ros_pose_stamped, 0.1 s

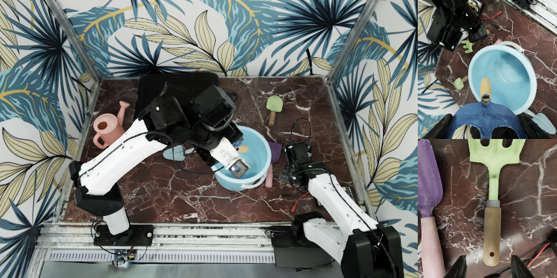R 200 -298 64, 34 -14 -93, -39 -92 0, 46. L 168 -51 356, 17 -52 -83, -51 68 -53, 70. Camera -141 -10 940, 50 2 -87, 1 -100 -2
right_pose: {position: {x: 0.2001, y: -0.2982, z: 0.0638}, orientation: {x: 0.963, y: -0.198, z: 0.182, w: 0.036}}
right_gripper: {position: 0.0464}
left_pose: {position: {x: 0.1682, y: -0.0511, z: 0.3557}, orientation: {x: -0.282, y: 0.916, z: -0.287, w: 0.004}}
left_gripper: {position: 0.0699}

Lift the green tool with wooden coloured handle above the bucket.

right_pose: {position: {x: 0.2031, y: -0.3055, z: 0.0646}, orientation: {x: 0.953, y: -0.221, z: 0.200, w: 0.050}}
left_pose: {position: {x: 0.1690, y: -0.0502, z: 0.3568}, orientation: {x: -0.281, y: 0.915, z: -0.289, w: 0.004}}
left_gripper: {position: 0.0548}
